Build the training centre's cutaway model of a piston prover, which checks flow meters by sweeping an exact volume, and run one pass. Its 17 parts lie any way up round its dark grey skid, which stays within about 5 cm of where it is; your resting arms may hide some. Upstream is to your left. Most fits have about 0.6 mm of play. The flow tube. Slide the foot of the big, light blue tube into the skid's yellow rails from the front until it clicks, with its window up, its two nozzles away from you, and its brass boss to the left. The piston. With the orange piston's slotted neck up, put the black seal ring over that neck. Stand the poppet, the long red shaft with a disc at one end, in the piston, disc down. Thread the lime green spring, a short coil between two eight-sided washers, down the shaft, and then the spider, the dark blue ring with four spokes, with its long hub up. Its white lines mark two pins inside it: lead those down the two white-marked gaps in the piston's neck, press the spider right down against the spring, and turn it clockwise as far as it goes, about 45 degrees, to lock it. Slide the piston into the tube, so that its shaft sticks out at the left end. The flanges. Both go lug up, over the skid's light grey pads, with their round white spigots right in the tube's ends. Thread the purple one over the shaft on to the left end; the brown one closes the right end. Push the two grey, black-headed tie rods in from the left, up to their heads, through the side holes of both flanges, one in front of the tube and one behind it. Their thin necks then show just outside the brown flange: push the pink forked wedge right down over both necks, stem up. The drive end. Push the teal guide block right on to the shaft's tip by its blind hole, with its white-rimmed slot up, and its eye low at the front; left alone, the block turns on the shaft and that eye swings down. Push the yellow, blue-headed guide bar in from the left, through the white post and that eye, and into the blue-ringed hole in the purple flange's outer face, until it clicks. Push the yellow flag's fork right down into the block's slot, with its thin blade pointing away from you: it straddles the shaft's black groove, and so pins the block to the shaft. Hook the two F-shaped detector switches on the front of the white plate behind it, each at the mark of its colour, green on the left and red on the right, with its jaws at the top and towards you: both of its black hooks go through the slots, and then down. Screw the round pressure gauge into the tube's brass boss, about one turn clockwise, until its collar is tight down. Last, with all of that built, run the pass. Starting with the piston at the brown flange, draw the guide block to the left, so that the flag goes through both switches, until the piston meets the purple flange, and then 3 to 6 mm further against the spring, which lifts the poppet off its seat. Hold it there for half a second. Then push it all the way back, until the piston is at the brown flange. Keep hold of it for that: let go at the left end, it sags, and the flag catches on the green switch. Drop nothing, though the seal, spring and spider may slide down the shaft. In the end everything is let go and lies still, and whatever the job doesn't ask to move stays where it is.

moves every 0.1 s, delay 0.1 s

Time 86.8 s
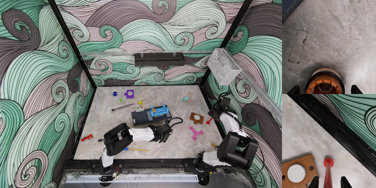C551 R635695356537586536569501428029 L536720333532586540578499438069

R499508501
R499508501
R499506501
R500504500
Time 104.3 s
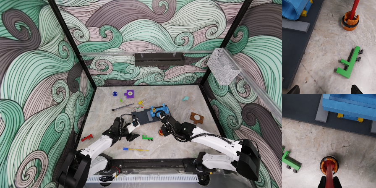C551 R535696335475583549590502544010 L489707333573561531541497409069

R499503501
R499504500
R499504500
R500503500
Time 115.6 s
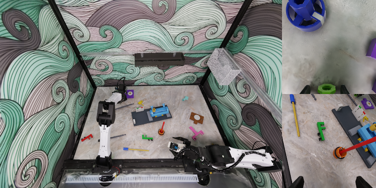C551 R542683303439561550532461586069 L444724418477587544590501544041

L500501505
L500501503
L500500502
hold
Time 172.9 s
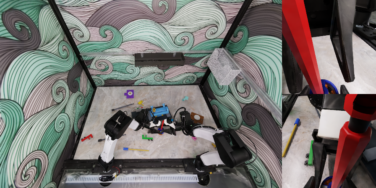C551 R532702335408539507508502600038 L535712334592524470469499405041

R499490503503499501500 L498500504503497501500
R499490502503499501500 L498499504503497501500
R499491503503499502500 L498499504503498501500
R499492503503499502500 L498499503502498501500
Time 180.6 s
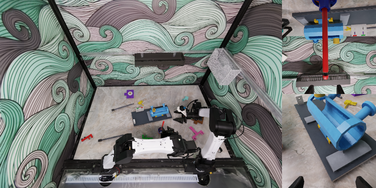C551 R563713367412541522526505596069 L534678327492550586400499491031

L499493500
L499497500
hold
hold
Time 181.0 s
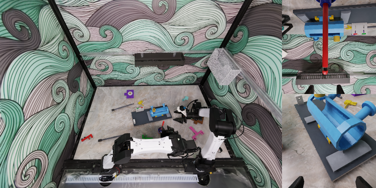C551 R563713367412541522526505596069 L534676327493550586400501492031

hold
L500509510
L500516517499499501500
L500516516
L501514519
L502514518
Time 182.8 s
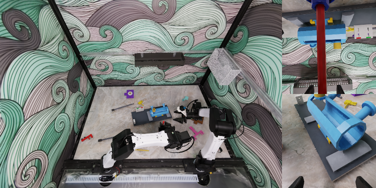C551 R563713367412541522526505596069 L533684338491549587400498491031

L501503502
L500503502
L500503502
L500503502
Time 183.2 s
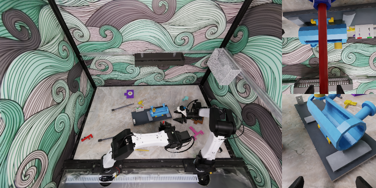C551 R563713367412541522526505596069 L534684339492549587400498492031

L500503501
L500502500
hold
hold
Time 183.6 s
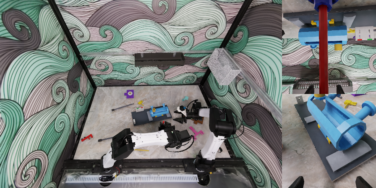C551 R563713367412541522526505596069 L534685339492551586400499491031

hold
hold
L500500500500500500469
L500500500500500500469
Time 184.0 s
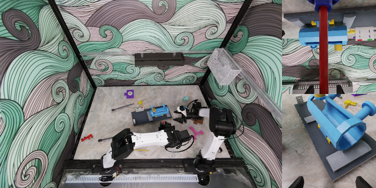C551 R563713367412541522526505596069 L534685339492551586400499491021

L500500500500500500489
L500500500500500500491
L500500500500500500491
L500500500500500500491
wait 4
L500485500
L499469500
L487462503497496495491
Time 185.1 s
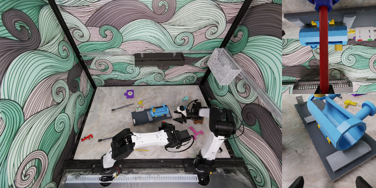C551 R563713367412541522526505596069 L534684339492551586400499492010

L474461507495491490491
L473473507495492492491
L469480508493489490491
L468487507491488487491
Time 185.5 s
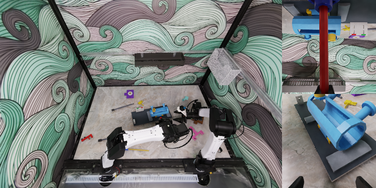C551 R563713367412541522526505596069 L527674341491556583401506485010

L462490508488485484491
L457489509487483483491
L457491508487483482491
L460496506486484482491
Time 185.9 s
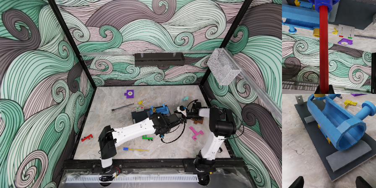C551 R563713367412541522526505596069 L515670345488566575407518469010

L462500505486484482491
L465501505486485482491
L467502506486485482491
L469503505485485481491
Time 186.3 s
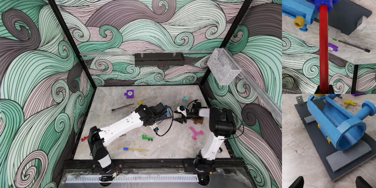C551 R563713367412541522526505596069 L500668349489576564418528451010

L471505505485485480491
L473507504485485480491
L476510504485485480491
L479511504486486480491
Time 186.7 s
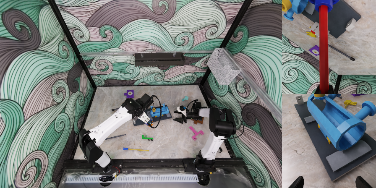C551 R563713367412541522526505596069 L487668353492585551434534433010

L482513504486486479491
L485514505486486478491
L489515506487486477491
L492517507487486477491
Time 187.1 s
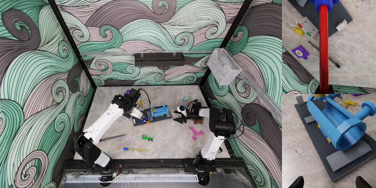C551 R563713367412541522526505596069 L476672355498592538453533418010

L496520508488486476491
L499521509488486476491
L503525510488485476491
L505528511488485476491
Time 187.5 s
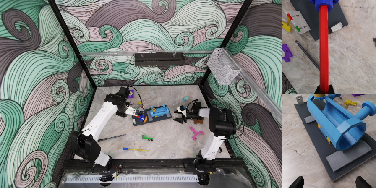C551 R563713367412541522526505596069 L468679356509596527473529408010

L509535512487485475491
L511540513487485475491
L515542513487485475491
L517542514488485475491
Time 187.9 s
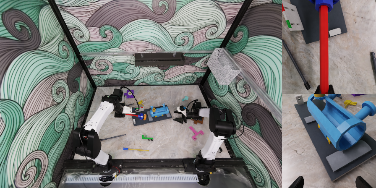C551 R563713367412541522526505596069 L465690358522596518495519402010

L518528513492489480491
L520526512494491482491
L521523511495492483491
L520525509494492484491
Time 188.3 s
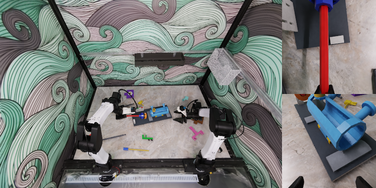C551 R563713367412541522526505596069 L466700359533593513509511401010

L517525509494492485491
L515515508496495488491
L516511507497496489491
L516510506497497490491
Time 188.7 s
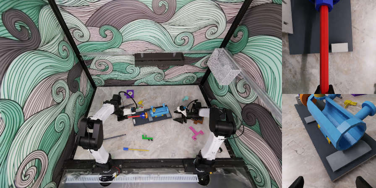C551 R563713367412541522526505596069 L468707360539591512516506401010

L516512504497498490491
L516514503496498491491
L516512502496498491491
L516511503496498491491
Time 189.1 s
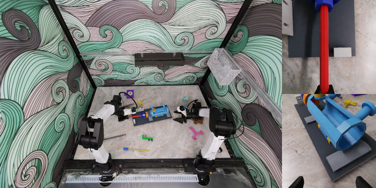C551 R563713367412541522526505596069 L469710361542590512519505402010

L517511502496499491491
L516509502497500492491
L514507501497500492491
L513505501497500493491
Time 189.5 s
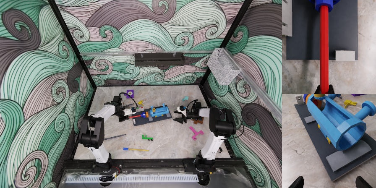C551 R563713367412541522526505596069 L470712362543589513521503402010

L513504501497501493491
L513504500497501493491
L513504500497501493491
L511502501498501495491
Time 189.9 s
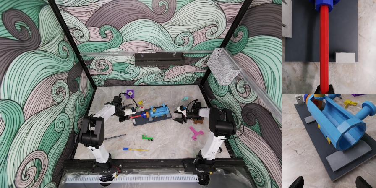C551 R563713367412541522526505596069 L471713362545589512522502402010

L508500501499501496491
L505498501
L503497502
L501498502
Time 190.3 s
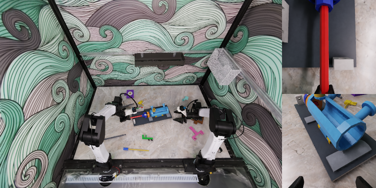C551 R563713367412541522526505596069 L472713361549587510521499402010

L500499502
L500499502
L500499502
hold
hold
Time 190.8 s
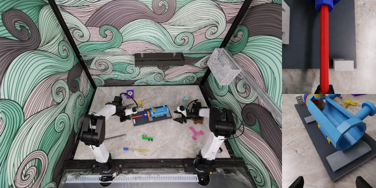C551 R563713367412541522526505596069 L473713362549586510521499402010

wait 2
L501500500500500500491
L504500501500500498491
L504500501
L503500501
L502499501
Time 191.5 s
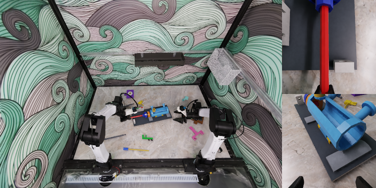C551 R563713367412541522526505596069 L473713362550586510521499402010

L502499501
hold
hold
hold
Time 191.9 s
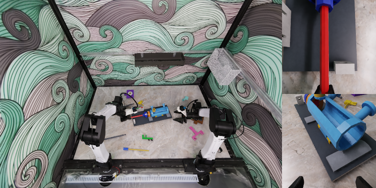C551 R563713367412541522526505596069 L474713362550586510521499402010

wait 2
L502500500
L505500500
L507500500
L507500501
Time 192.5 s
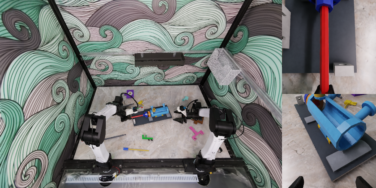C551 R563713367412541522526505596069 L475713362551586510521499402010

L506499503
L503499504
L501499504
L501499504
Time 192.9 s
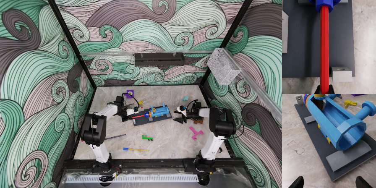C551 R563713367412541522526505596069 L476713362551586509520498402010

L501499504
L501499504
L501499504
L501500503
L501500503
L501500503
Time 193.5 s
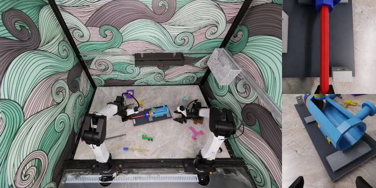C551 R563713367412541522526505596069 L476713362551586509521498402010

L501499503
L501499503
L501499503
L501499503
L504499504
L507499504
L510499505
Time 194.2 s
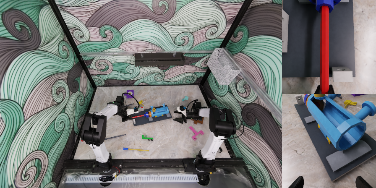C551 R563713367412541522526505596069 L476713362550586509521498402010

L509499504
L509499504
L509499504
L509499504
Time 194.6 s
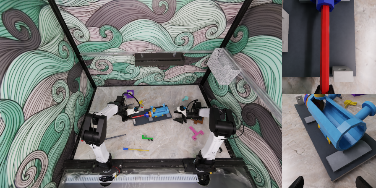C551 R563713367412541522526505596069 L476713362549587509521498402010

L509499504
L509499504
L509499504
L509499504
L504499504502499498491
L500499504
L498500504
L495500503
L492500503502498498491
L490500502
L490500500
L488500496
L488500495
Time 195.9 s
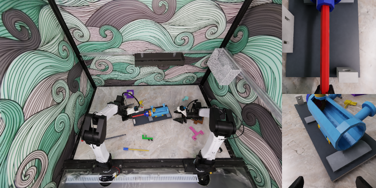C551 R563713367412541522526505596069 L476713364550586512522501402010

L489500495
L492501492
L493502489497501500491
L493502488496501500491
